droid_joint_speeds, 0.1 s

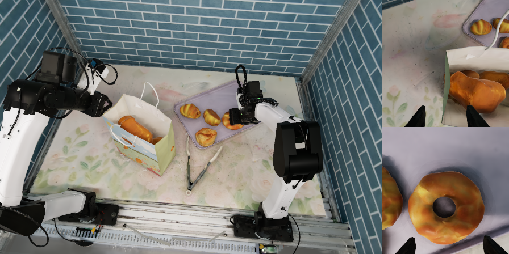R joints 10 105 70 -29 -2 -1, 420 -223 66, 40 11 -91, 20 -98 -3, 68. L joints -7 68 87 -72 9 11, 269 243 315, 57 -23 -79, -37 -93 0, 44. Camera -154 -47 884, 53 2 -85, 8 -100 2

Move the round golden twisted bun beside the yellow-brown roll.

[0.18, -0.31, -0.30, 0.05, -0.29, -0.05, 0.15, 0.00, 0.00, 0.00, 0.00, 0.00, 0.00, 0.52]
